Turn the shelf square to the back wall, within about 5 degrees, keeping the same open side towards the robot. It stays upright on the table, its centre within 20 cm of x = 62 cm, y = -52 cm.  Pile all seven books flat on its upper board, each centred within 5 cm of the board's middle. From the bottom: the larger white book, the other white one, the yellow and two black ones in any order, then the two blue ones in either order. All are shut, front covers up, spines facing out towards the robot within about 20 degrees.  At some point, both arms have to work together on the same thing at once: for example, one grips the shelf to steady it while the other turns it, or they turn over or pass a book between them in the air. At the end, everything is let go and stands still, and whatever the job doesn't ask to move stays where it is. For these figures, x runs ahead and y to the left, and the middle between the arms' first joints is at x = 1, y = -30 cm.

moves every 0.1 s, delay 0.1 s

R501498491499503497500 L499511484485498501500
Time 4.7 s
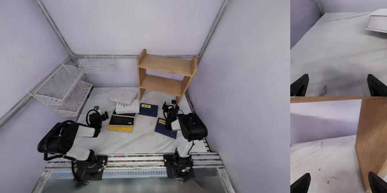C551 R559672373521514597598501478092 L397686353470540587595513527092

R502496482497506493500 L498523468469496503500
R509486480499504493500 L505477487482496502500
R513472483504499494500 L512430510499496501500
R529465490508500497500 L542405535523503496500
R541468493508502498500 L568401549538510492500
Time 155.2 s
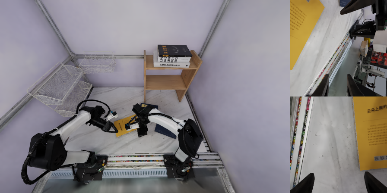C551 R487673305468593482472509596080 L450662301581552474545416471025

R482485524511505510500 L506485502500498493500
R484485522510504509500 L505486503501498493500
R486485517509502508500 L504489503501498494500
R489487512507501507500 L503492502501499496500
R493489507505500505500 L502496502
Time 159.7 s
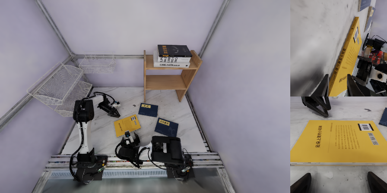C551 R466694305469545584593495537090 L440691345580550467546413481025

R501497501
R501498500
hold
hold
hold
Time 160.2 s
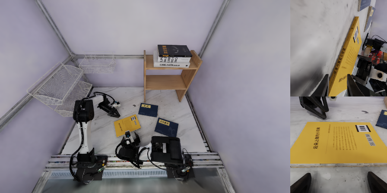C551 R467693306470543585593494536090 L440691345580549467546413481025

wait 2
R499502500 L501501500501499500500
R497502501499499501500 L501502500
R496505503 L502503497502499499500
R494507505 L503505494
R494507507 L504504491
R494505508 L505500491503499499500
R493501510 L505497491503499500500
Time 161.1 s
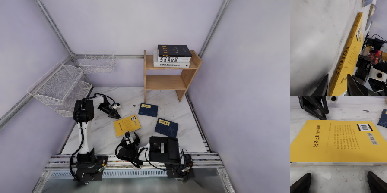C551 R466695306470542585593493536090 L440693342581548466545412484025

R493500509499500502500 L505496491502499501500
R493499508 L504496491500500501500
R492498507499500503500 L504495490499501501500
R493498506 L504495491499501501500
R492497505499501503500 L505495490
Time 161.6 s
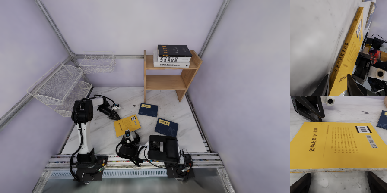C551 R467695309471541586593493535090 L441693339581547466545412486025

R492497504499500503500 L504495492
R493497504499500503500 L504495494
R493497504 L504495495
R493497504 L504495494
R493497504 L504495494
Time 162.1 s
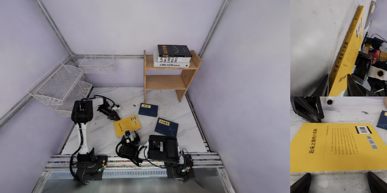C551 R466695309471541586593494535090 L441693339581547466545412486025

R494498504 L504495494
R496498503 L504496494497501501500
R497499503 L503498493496501501500
R498499502 L503498493495501500500
R498499502 L502498493495501500500
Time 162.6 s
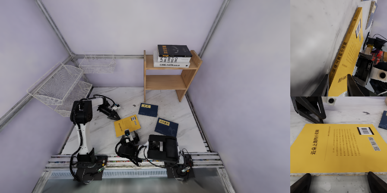C551 R465694309470541586593495535090 L441692339581550468547413483026

R498499502 L502498493495501500500
R498499502 L502498494495501500500
R498499502 L502498494495501500500
R498499502 L502498494495501500500
R498499502 L502498494496500500500
R498499502 L502498494495500500500
R498499502 L502498494495500500500
R499498503 L501498492495501500500
R499497504500502502500 L501497490494501500500
R500496504 L501497487493501500500
R500496504501502502500 L501496485493501500500
R500496504 L501496485492501500500
R500496504 L501496485492501500500
R500496504 L501496485491501500500
R500496504 L501495484491501500500
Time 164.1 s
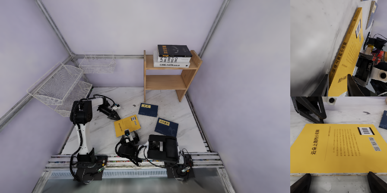C551 R465694309470541586593495536090 L441692339580550468547414481026

R500496504 L501494484491501500500
R501496504 L501492484490501500500
R500496504 L501490484490501500500
R500496504 L501488483490500500500
R500496504 L501485483489500500500
R501496504 L502483483489500500500
R501496504 L502482482488501500500
R501496504 L501481482488501500500
R501496504 L501479482488501500500
R501496504 L502477482489501500500
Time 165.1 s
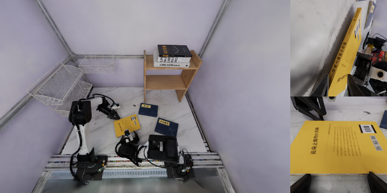C551 R465694309469541586593495536090 L441689339580551468547414481026

R502496504 L502479484490501500500
R502497505 L502483485491501500500
R502497505 L501487486490501500500
R502497505 L501491487490501500500
R503497505 L501492487490501500500
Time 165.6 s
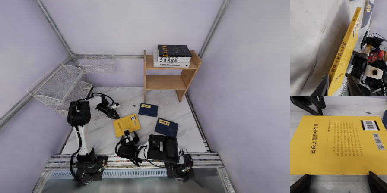C551 R465694309469541586593496536090 L441685338580551468547414481026

R503497505 L501493487491501500500
R503497505 L501494488491500500500
R503497505 L501494488491500500500
R503497505 L501494488491500500500
R503497505 L501494488491501500500
R503497505 L501494488492501500500
R503497505 L501494488491501500500
R503497505 L501494488491500500500
R503497505 L501494488491500500500
R503497505 L501494488491500500500
R503497505 L501492486491501500500
R503498504 L501489485491501500500
R503498504501502500500 L502483482490500501500
R503498504 L502478480490500501500
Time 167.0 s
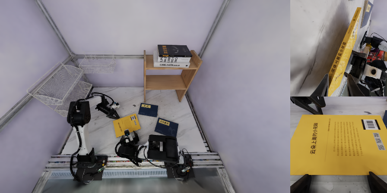C551 R464694309469541586593496536090 L441684338580551468547414481026

R503499504 L503473478490501501500
R503499504 L503472476490501501500
R503499504 L504473475491500501500
R503500503 L504473475491500501500
R504501503500502499500 L506473474491499501500
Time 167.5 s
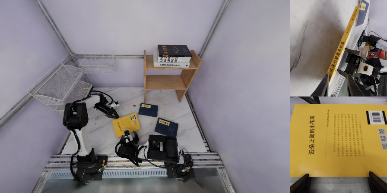C551 R464694309468541586593496536090 L443676335580552469547415478026

R504501502 L506475474491499501500
R504502502 L507478473491499501500
R504502502500501498500 L507480474492499500500
R505503500 L506483480496498500500
R505505494500499497500 L503483492503495499500
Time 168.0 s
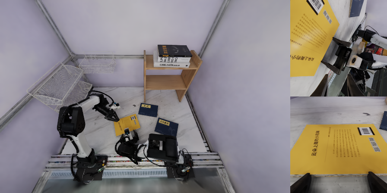C551 R464694311470541586594497534090 L447667323577551463549414484026

R504505491499498497500 L503484496506495498500
R504505493499498497500 L505487498507496497500
R505505493499498496500 L506491502508496496500
R505505493499498496500 L505494504508496496500
R505506493499498496500 L505495506509496496500
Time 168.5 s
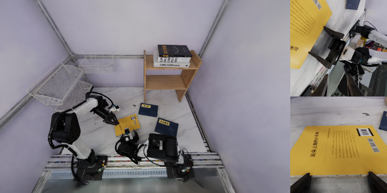C551 R464694311470541586594497534090 L449661314576552461551415486026

R504505494499499497500 L505496509510496496500
R503503496 L504497512511496496500
R502501498 L503499514511497495500
L502500518511497495500
L501501520511497495500
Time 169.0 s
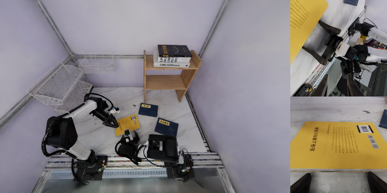C551 R465695310470542586594495535090 L450660309576552461551415487026

L501501521511497495500
L501501521511497495500
L501501522511497495500
L501501522511497495500
L501501520511497495500
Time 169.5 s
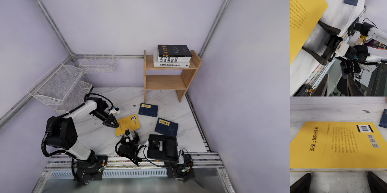C551 R465695310470542586594495535090 L450660309576552461551415486026

L501501517509498496500
L500500513507498498500
L500500509505499499500
L500499505503500499500
L500499503
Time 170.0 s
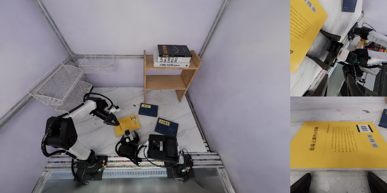C551 R466695310471542586594495535090 L451660313579552467548414481026

hold
hold
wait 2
L496506508501502500500
L492512516502503500500
L486524532500504500500
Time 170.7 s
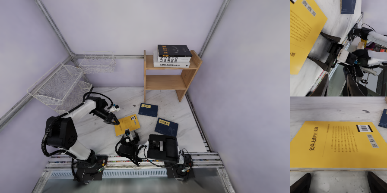C551 R466695310471542586594495535090 L450660316580552468547414478026

L481534541497504500500
L478540548496504501500
L477541548496503501500
L479540543497503502500
L481540537498503502500
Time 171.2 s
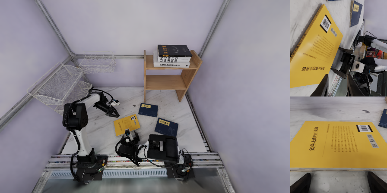C551 R466695310471542586594495535090 L443674340582549469544413477026

L486542523497503503500
L490543511497503503500
L494539500496503503500
L496535498497502503500
L497527495498502504500
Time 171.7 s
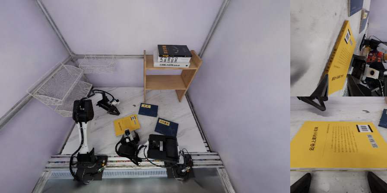C551 R466695310471542586594495535090 L440687349582548469543412478026

R500501501 L498521491498502504500
R498501502 L499517485496502504500
R496502504499500499500 L501515480495502504500
R494501505499501499500 L501510478493502504500
R492501506 L501505477493502504500
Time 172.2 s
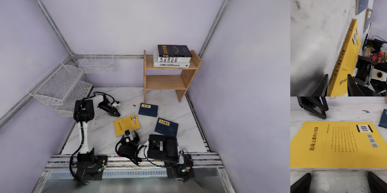C551 R465695310471543586594495535090 L440692347582548469543412479026

R492501507500501501500 L500499478492503505500
R493501508 L500497477491504505500
R494501508500502503500 L500497480492504505500
R493501507500502503500 L501497480492504505500
R493501506500502503500 L500497482493503505500
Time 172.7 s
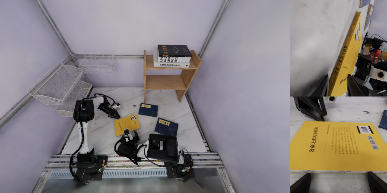C551 R465695311472543586594493535090 L441693343582547466543412483026

R493501505500502503500 L500497483494503505500
R493501505500502503500 L500497485494503505500
R493501505500502503500 L500497486495503505500
R495501504500501503500 L500497487495503504500
R497501503 L499497487495503504500
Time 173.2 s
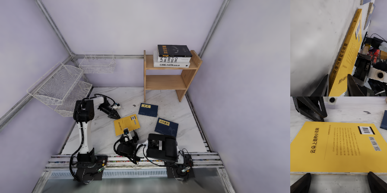C551 R464695311472543586594493534090 L441693342581547465544412484026

R499501503 L500497487495503504500
R499501503 L500498488494502503500
R500501503 L501498488494502502500
R501501502 L502498489493501501500
R501501502 L502498489493501500500
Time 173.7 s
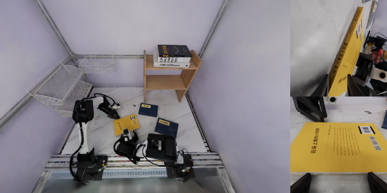C551 R463695311471543586594495534090 L440693342579550465546413482026

R501501502 L502498489493501500500
R501501502 L502498489494501500500
R501501502 L502498489493501500500
R501501502 L502498489493501500500
R501501502 L502498490493501500500
R501501502 L502498490493501500500
R501501502 L502498490493501500500
R501501502 L502498490493501500500
R501500503 L501498488493501500500
R501500503 L501498486493501501500
R501499503 L500498484492501501500
R501499504500502501500 L499498483491501501500
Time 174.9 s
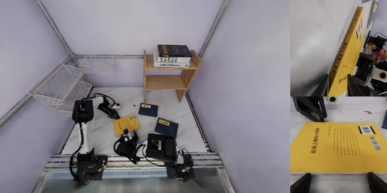C551 R463695311471543586594495534090 L440693342579550465547414481026

R501499504 L500497483490501500500
R501499504 L500497483489501500500
R501499504 L500496482489501500500
R501499504 L500494482488501500500
R501499504 L501492482488501500500
R501499504 L501490482488500499500
R501499504 L501487481487500500500
R501499504 L501485481487500500500
R501499505 L501482481487500500500
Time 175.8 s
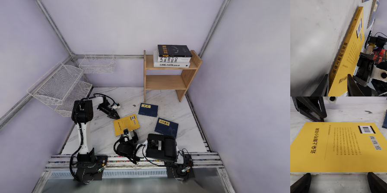C551 R463695311471543585594495535090 L440693341579551466547414479026

R502499505 L501480480486501499500
R502498505 L502478479486501499500
R502498505 L502475479486500500500
R502498505 L502472478486501500500
R502498505 L502470477485501500500
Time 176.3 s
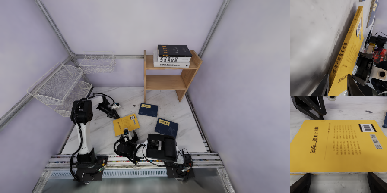C551 R463695311470543585594496535090 L439690341578552466547415478026

R502499505 L503470477485501500500
R502499505 L503470476485500500500
R503499505 L503469476485500500500
R503499505 L503468475484500500500
R503499505 L503469474484500500500
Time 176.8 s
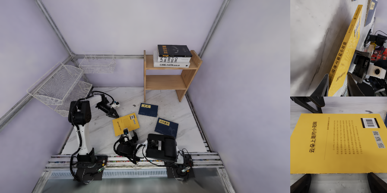C551 R463695311470543585594496535090 L440685340577554467548416475026

R503499505 L503471474484500500500
R503499505 L503471473484500499500
R503500504 L503471472485500499500
R503500504 L503474473485500499500
R503500505 L503476474485500499500
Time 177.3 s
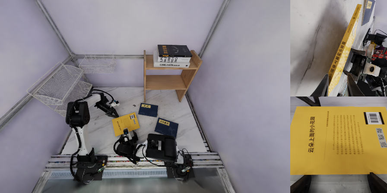C551 R462695311470543585594496535090 L440679339576556468549417472026

R503500505 L502480475484500499500
R503500504 L501483476483499499500
R503500505 L501485477483499499500
R503500505 L501485477483499499500
R503500504 L501486478483499499500
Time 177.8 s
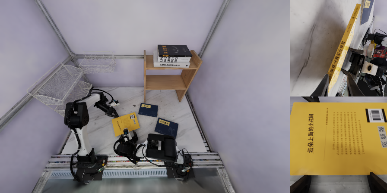C551 R462695311470543585594496535090 L441678338576556468549418472026

R503500504 L501486478483499499500
R503500505 L501486478483499499500
R503499505 L501486478483499499500
R503500504 L501486478483499499500
R503500504 L501486478483500499500
R503500505 L501486478483500499500
R503500505 L501486478483500499500
R503500504 L501486478483499499500
R500500500500500500500 L500500500500500500500
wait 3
L502499499496497499500
L503498499491494497500
L503499498490492497500
L502500497489490497500
L501501496492491499500
L501501496495493502500
L502498493498495504500
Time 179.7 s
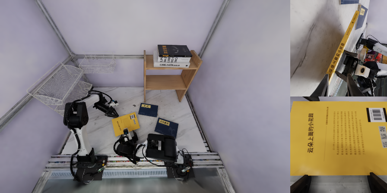C551 R462695311470543585594496535090 L441676338582550472548413485026

L502496492500496505500
L502496491501496505500
L502498492501496506500
L502501493502496507500
R501500502 L501502493502496507500
